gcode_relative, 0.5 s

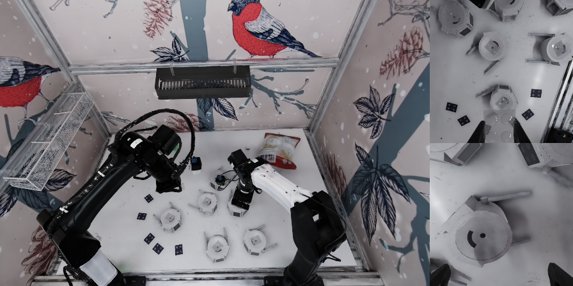R 305 -151 98, 14 4 -99, 93 -34 12, 95. L 259 82 262, 7 -28 -96, -97 -26 0, 28. Camera -97 -62 895, 65 2 -76, 0 -100 -3

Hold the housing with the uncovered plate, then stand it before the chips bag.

T1 G91 G1 X-1.0 Y9.3 Z-9.5 A-2.0 B4.0 C4.7 S95.4
T2 G91 G1 X-0.1 Y0.7 Z0.0 A0.0 B0.0 C0.0 S22.3
